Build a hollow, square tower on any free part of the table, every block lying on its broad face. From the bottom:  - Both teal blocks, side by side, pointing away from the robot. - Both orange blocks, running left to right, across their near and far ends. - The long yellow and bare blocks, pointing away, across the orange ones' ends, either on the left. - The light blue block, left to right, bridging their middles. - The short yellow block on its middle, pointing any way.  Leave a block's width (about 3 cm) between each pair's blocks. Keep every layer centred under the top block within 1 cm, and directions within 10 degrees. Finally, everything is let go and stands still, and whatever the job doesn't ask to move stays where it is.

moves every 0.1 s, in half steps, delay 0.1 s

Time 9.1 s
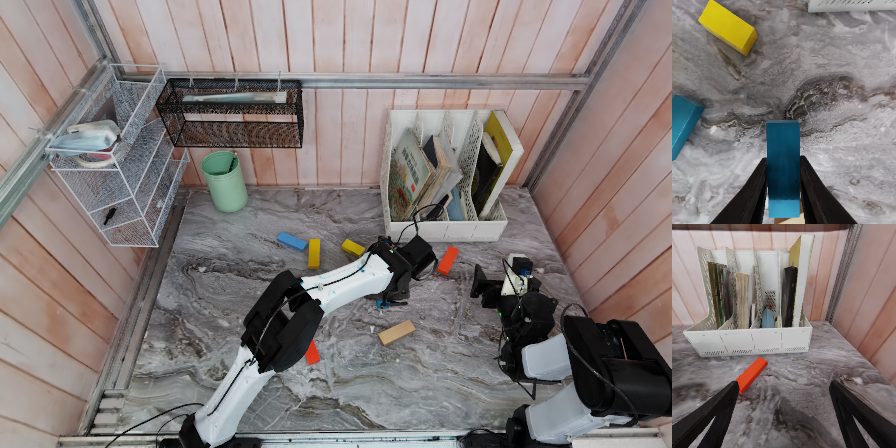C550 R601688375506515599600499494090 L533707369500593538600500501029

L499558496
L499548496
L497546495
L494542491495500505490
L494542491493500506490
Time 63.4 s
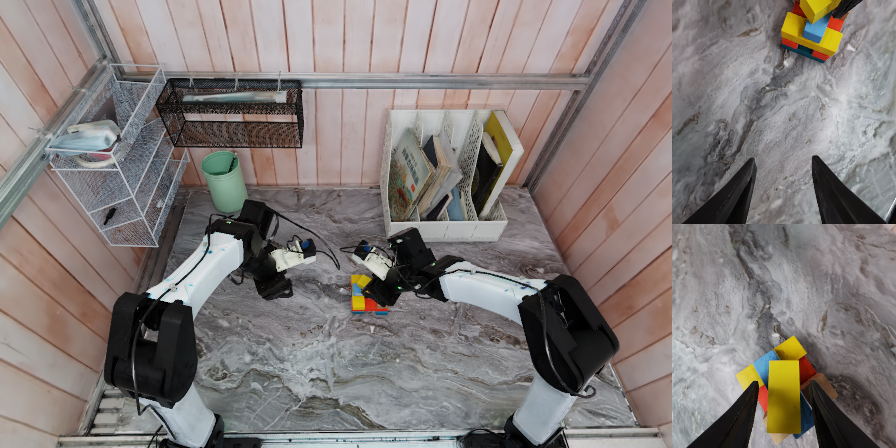C550 R525700369448578535555499583050 L475690363534593514538500408054

R502476501
R502434499
R502392501
R528374487
R554378463
R568424451500500500506
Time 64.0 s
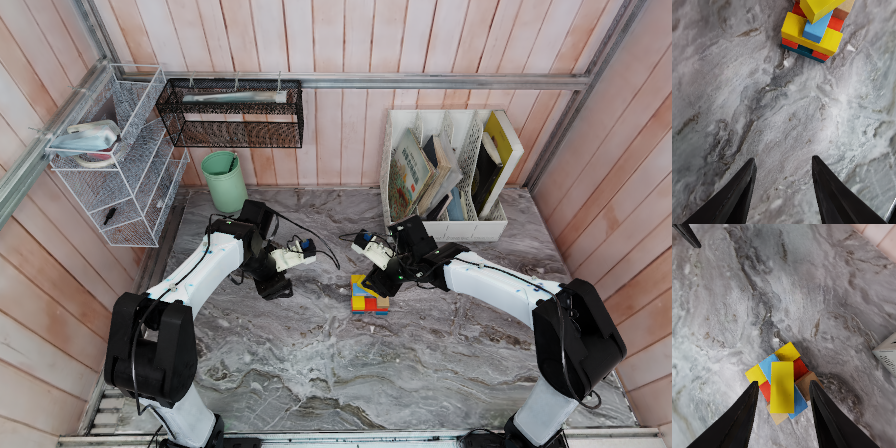C550 R526689369448578535555499583050 L475690363534593514538500408054

R565468454496498499506
R543504466493496496500
R524510475491496496500
R511496485
R508490490
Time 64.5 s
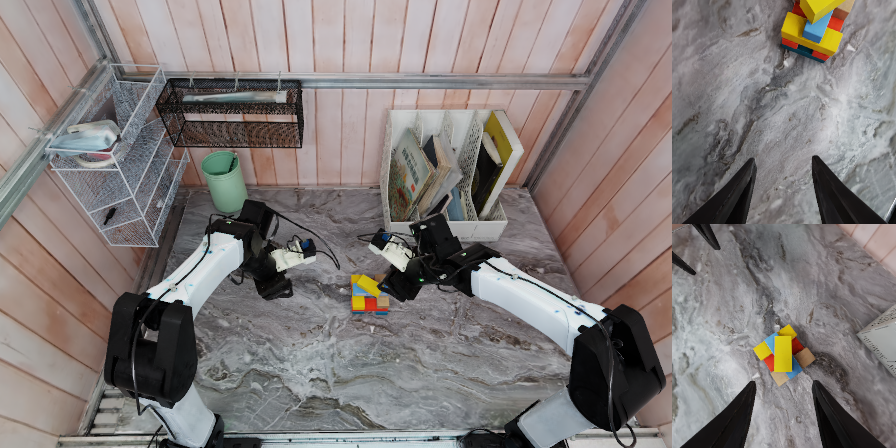C550 R534684364450579535556499583055 L475690363534593514538500408054

R506488492
R506488492
R507486494
R505486497
R501486498
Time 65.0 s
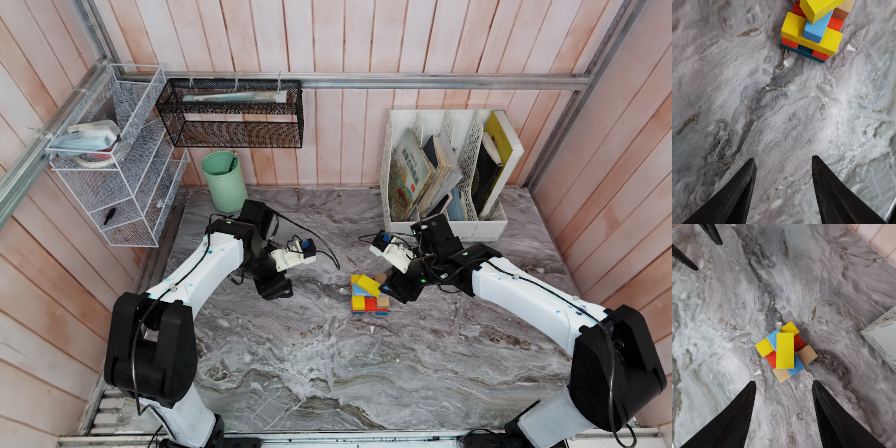C550 R534684363449579533555500583055 L475690363534593514538500408054

R498490501
R498496501
hold
hold
hold
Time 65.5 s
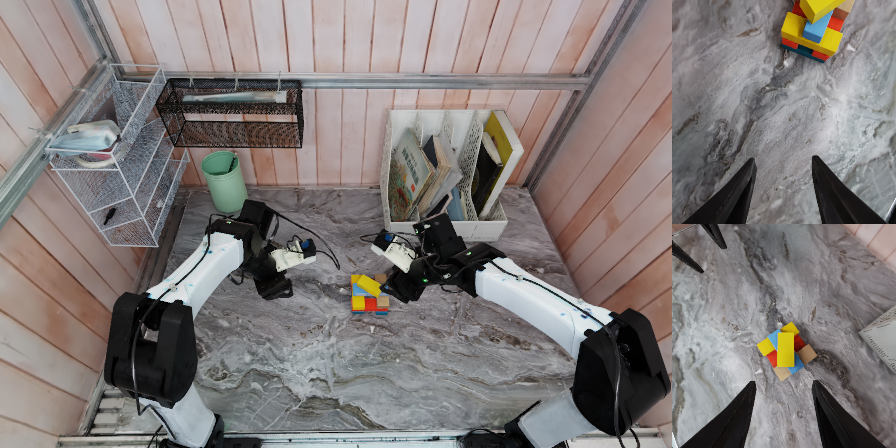C550 R535683362449579534555500584055 L475690363534593514538500408054

hold
hold
hold
hold
hold
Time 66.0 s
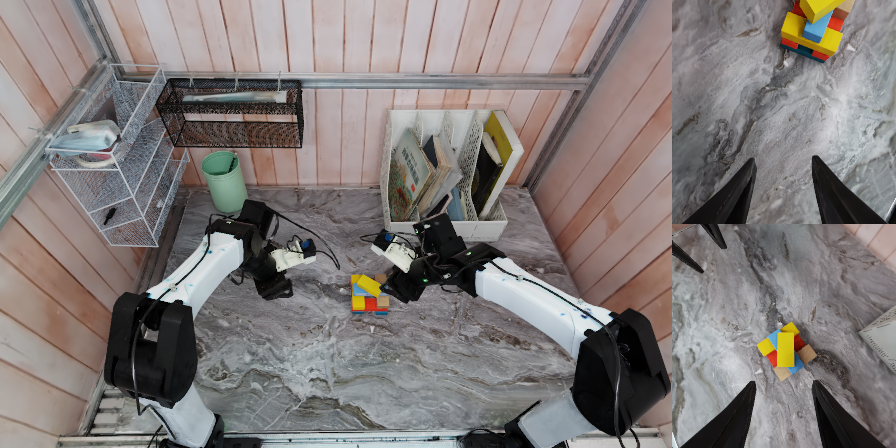C550 R535683362449579534555500584055 L475690363534593514538500408054

hold
hold
hold
hold
hold
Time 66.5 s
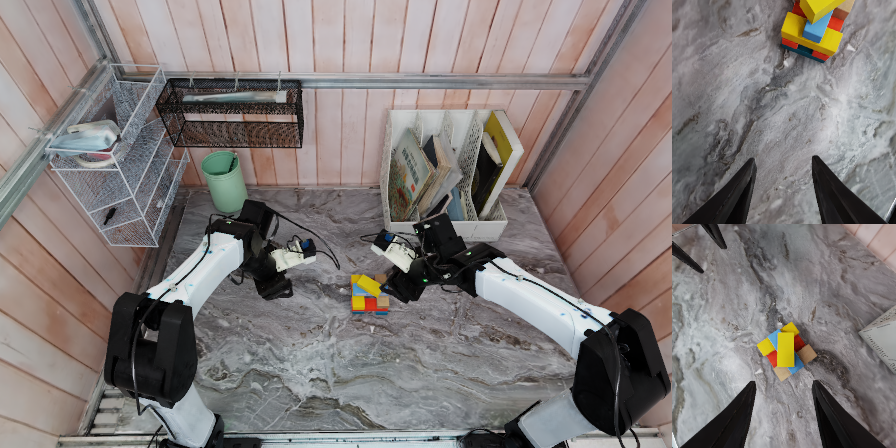C550 R535682362449579534555500584055 L475690363534593514538500408054

done
